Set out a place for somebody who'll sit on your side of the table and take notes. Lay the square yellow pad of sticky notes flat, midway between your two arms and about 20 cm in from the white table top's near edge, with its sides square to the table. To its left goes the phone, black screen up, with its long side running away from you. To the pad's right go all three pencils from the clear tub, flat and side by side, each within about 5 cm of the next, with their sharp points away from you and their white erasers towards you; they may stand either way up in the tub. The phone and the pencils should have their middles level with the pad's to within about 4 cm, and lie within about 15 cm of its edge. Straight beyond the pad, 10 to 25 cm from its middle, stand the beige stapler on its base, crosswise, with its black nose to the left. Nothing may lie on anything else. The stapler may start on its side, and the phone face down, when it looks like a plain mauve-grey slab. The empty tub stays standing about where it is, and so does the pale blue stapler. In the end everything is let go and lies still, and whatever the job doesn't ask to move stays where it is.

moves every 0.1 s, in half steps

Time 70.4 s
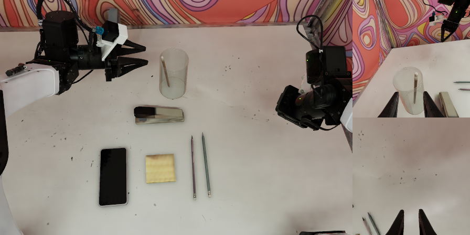C562 R576653337497592538589520460021 L488634365597515520517518403033

R509478517510504497500 L504500500
R503488512
R500494506
hold
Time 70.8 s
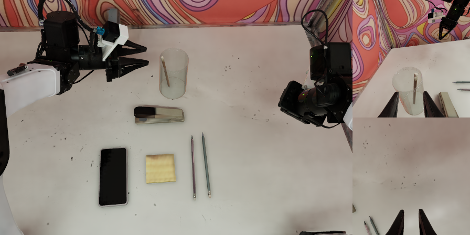C562 R577651339499591542589520459021 L488635365597515519517518403033

hold
R498504498
R498504498
R498504498
R498504498
R498504498
hold
R498504498
hold
L506498504502502498500
L514496507504502498500
L526506508504506498500
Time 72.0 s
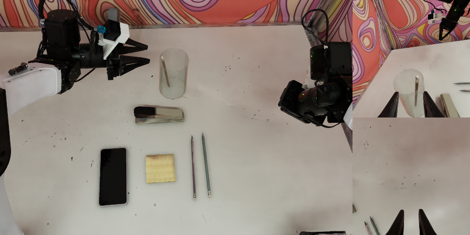C562 R577651339499591542589520459021 L489634366597514519516520403033

L536518506502508498500
L542530505498510500500
L544536505498510500500
L538530505498508500500
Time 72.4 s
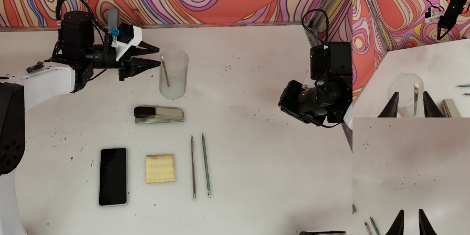C562 R577651339499591542589520459021 L496638367598514514511520403033

L532526502498506500500
L522518502
L514512503
L504514502498502500500
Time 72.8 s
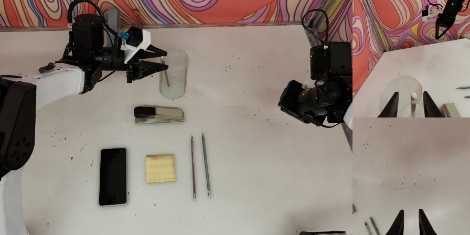C562 R577651339499591542589520459021 L500640366599514511508519402033

L500516502498500502500
L498516502
L498514500
L498512500
L496512500
L498512500
L498512500
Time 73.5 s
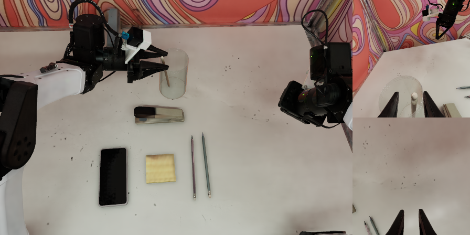C562 R577651339499591542589520459021 L501640367599514510508519402033

L498512500
L498512500
L498510500
L498506502
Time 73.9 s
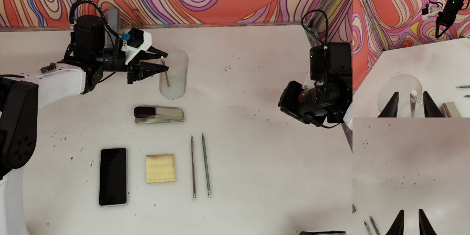C562 R577651339499591542589520459021 L501642366598514510508518402033

L498504500
hold
hold
hold
L498502500498500500467
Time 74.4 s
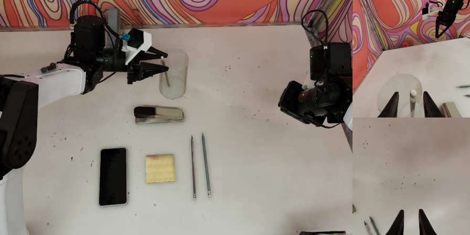C562 R577651339499591542589520459021 L501642366598514510508518402033

L498502500498500500467
L500502500498500500487
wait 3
L498484498504500498496
L498468494506500498496
L497442490512500497496
L497418486518500495496
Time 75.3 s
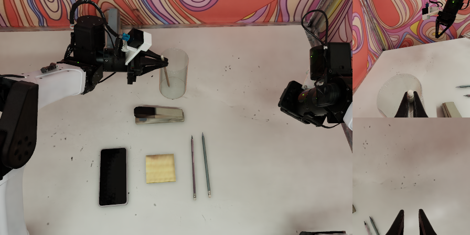C562 R577651339499591542589520459021 L501641366598514510508518402005

L494378477526500494496
L492344473535500490496
L490328465539498489496
L491332461539498491496
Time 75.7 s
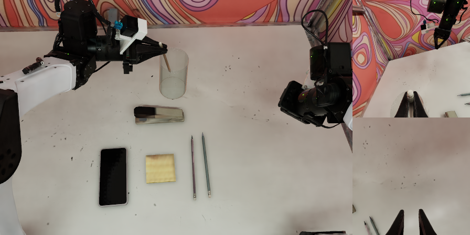C562 R577651339499591542589520459021 L500623363599509512508531405005

L497348460534496494496
L503360460530494496496
L525382454522494502496
L552396445518496507496
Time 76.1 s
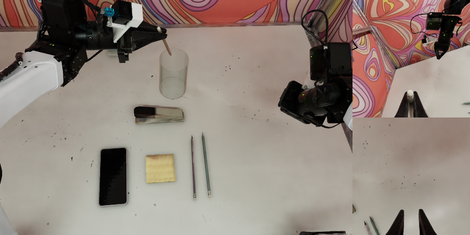C562 R577651339499591542589520459021 L501607357599507514510541409005

L589424432511502515496
L611450426504504522496
L620474424506506530496
L616488424508504535496
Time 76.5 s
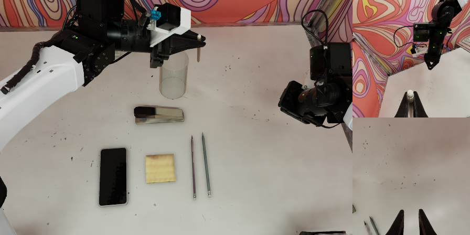C562 R577651339499591542589520459021 L521600344598516506499544410005

L589514428517500543496
L567548432520496552496
L527604430523494568496
L499636426529496578496
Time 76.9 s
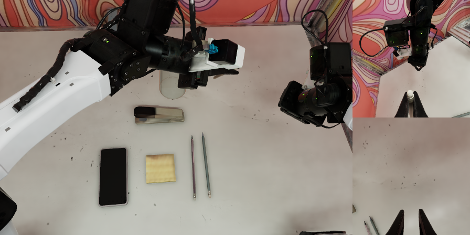C562 R577651339499591542589520459021 L534607331592539506484550415005

L481654425534504591496
L469656422539514597496
L465642423545530599496
L465640427547542602496
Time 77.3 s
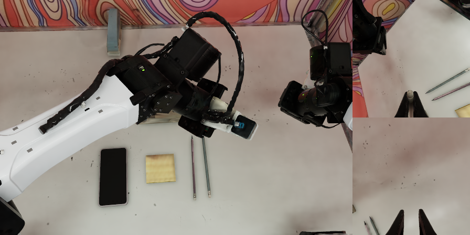C562 R577651339499591542589520459021 L535631316566575507452548427005

L464636435547554604496
L462628437547562604496
L468614442547570598496
L474604446544574593496
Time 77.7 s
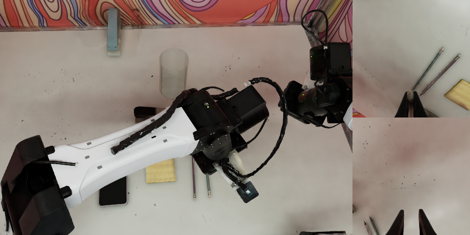C562 R577651339499591542589520459021 L535654303525596510413527458005

L487594457539568577496
L496586468534562564496
L501578480527544544496
L507570490520532527496
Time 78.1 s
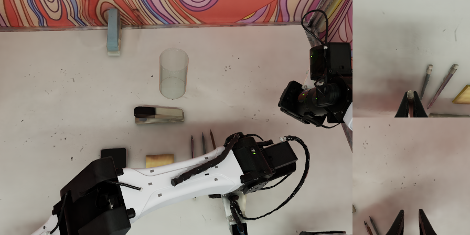C562 R577651339499591542589520459021 L538672295500598519401502489005

L504550500513518513496
L502538506510510505496
L496526506506504504496
L494522504504502504496
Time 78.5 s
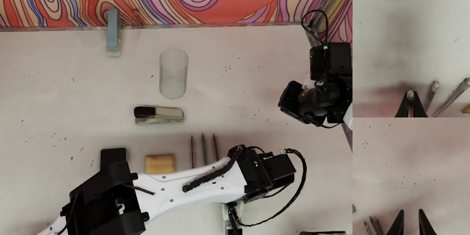C562 R577651339499591542589520459021 L539679295499597522400500494005

L492516501504502504496
L488516499502502506496
L486512499502502506496
L486508499501502508496
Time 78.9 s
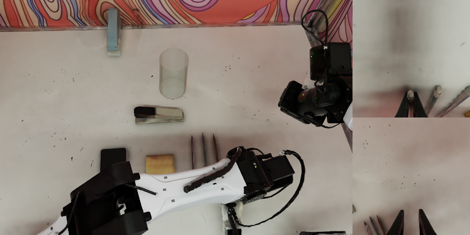C562 R577651339499591542589520459021 L539680295499597523400500494005

L494502496498500502496
L500496494496498498496
L500496494
L498496496
L498498496
L498498496
L498498496496498500517
L498496496496498500517
L498496496498498500513
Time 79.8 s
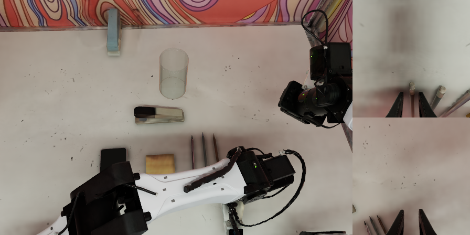C562 R577651339499591542589520459021 L540680295501597523400502494020

L492498493
L492498495
L490498495
L490498495
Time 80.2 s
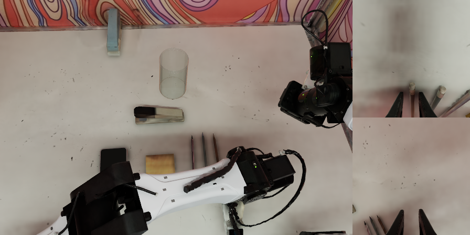C562 R577651339499591542589520459021 L540680295501597523400502493020

L492498495
L492498497
L492498497
L496498498
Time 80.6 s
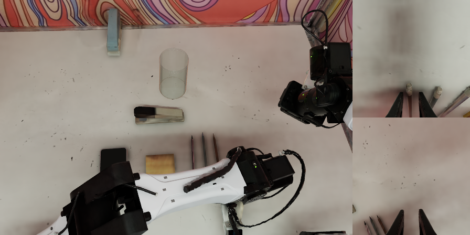C562 R577651339499591542589520459021 L539680294499598522400501493020

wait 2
L502498502
L504498504
L504498502
L504498502
L504498502
L504498502
L504498502
L504490504
L506484504502502494500
L510464505503502490500
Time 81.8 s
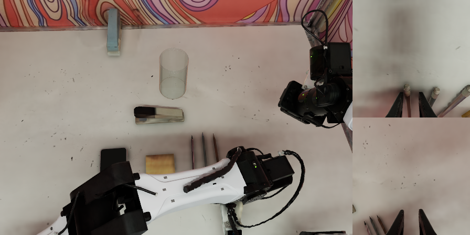C562 R577651339499591542589520459021 L538680294498598521400500493020

L514446507505500486500
L519422511508498476500
L521404515508494470500
L506406523508486467500
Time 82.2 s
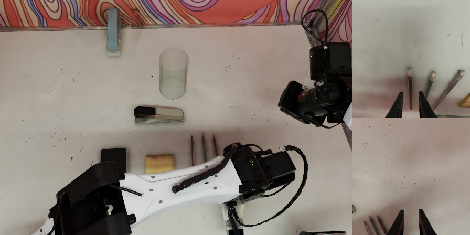C562 R577651339499591542589520459021 L539671294506597523401508493020

L496416528506478464500
L459440539502464466509
L436454550498452468509
L408464558494440468515
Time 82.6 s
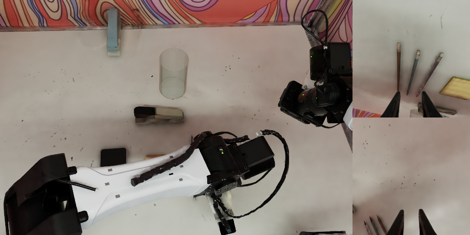C562 R577651339499591542589520459021 L527664298511596525404517476031

L396464559494432466510
L382464560495424464515
L376464559495420464511
L373466561497416464516
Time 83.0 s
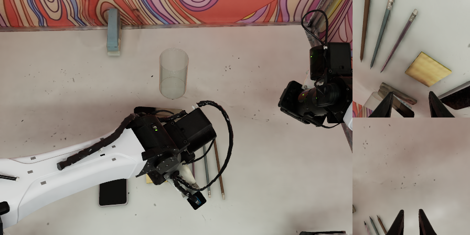C562 R577651339499591542589520459021 L503661307511596526423525441051

L369468561497412464511
L369470561499408464516
L367470561499406464511
L367470563503402462516
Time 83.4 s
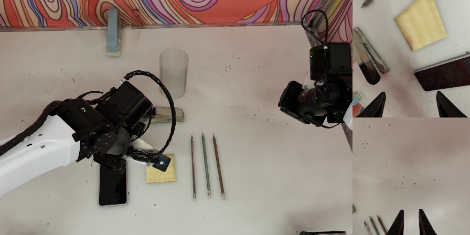C562 R577651339499591542589520459021 L476658316509595529465530412072

L367470565505400462511
L365470565507398462516
L365468569509398463511
L363470569512400465508
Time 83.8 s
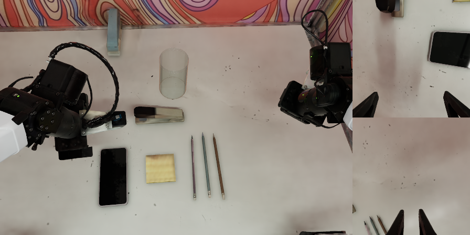C562 R577651339499591542589520459021 L450654324505594534521532408090

L363470569514402467500
L381472562516416471500
L396470557518428475500
L428472549515452483500
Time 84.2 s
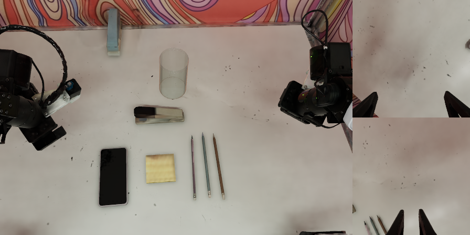C562 R577651339499591542589520459021 L428653329498593537563529428092

L449474543515468489500
L475478538513482493500
L490480533512490495500
L496482532512496495500
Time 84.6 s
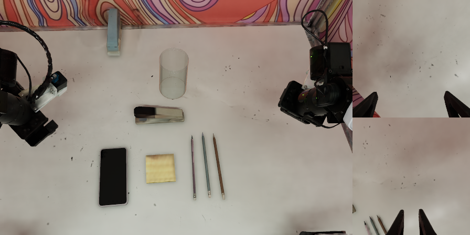C562 R577651339499591542589520459021 L424652330497593537570528434092

L498480532512496497500
L498480532512498497500
L498480532512498497500
L496482530510498499500
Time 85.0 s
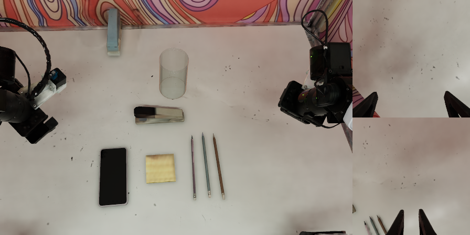C562 R577651339499591542589520459021 L424651333498592540571529436092

L497490520508498499500
L499496510
hold
hold
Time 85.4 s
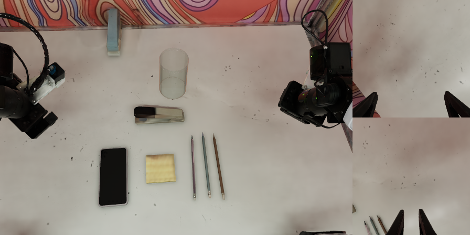C562 R577651339499591542589520459021 L424650335498590543571531437092

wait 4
L500502496
hold
hold
hold
R500500500500500500540
R500498500500500500540
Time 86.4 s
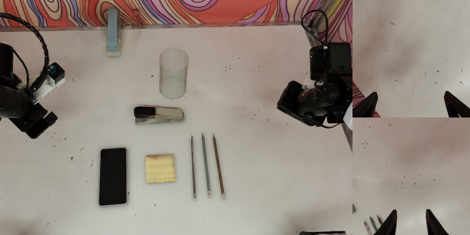C562 R577651339499591542589520459050 L424650335498590543571531437092

R500498500500500500540
R500500500500500500532
R500500500500500500522
R500500500500500500507
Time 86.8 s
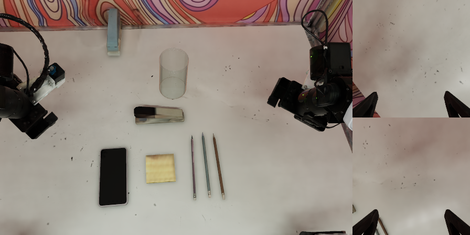C562 R577651339499591542589520459092 L424650335498591542571531437092

hold
hold
hold
hold
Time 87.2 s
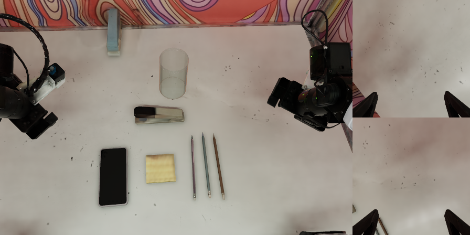C562 R577651339499591542589520459092 L424650335498591542571531437092

hold
hold
hold
hold
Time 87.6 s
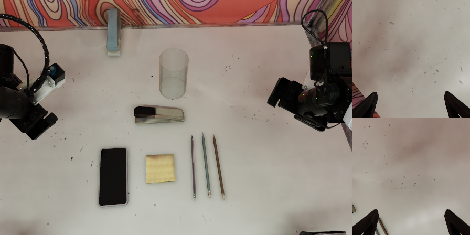C562 R577651339499591542589520459092 L424650334498591542571531437092

hold
hold
hold
hold
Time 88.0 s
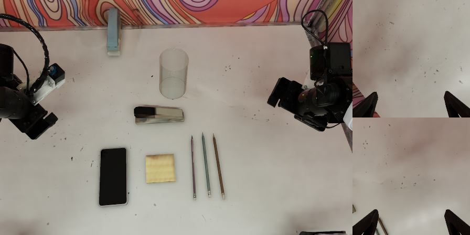C562 R577651339499591542589520459092 L424650334498591542571531437092

done
